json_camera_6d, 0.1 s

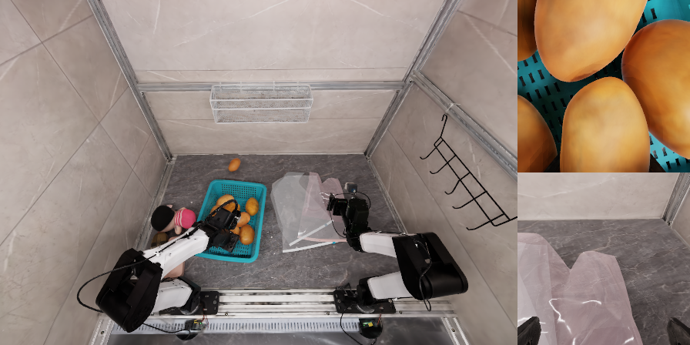R 361 104 902, 13 -51 85, 99 6 -11, 92. L -120 277 863, 16 37 91, 89 35 -30, 50. Camera 879, -1 -65 -76
{"right": {"position": [0.361, 0.104, 0.902], "rotation": [-0.009, -0.858, -0.514, 0.992, 0.058, -0.115], "gripper": 0.092}, "left": {"position": [-0.120, 0.277, 0.863], "rotation": [0.432, -0.859, 0.276, 0.888, 0.352, -0.297], "gripper": 0.050}}

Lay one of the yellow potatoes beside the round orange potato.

{"right": {"position": [0.361, 0.104, 0.901], "rotation": [-0.009, -0.858, -0.514, 0.992, 0.058, -0.115], "gripper": 0.092}, "left": {"position": [-0.123, 0.228, 0.804], "rotation": [0.407, -0.876, 0.258, 0.899, 0.334, -0.282], "gripper": 0.045}}
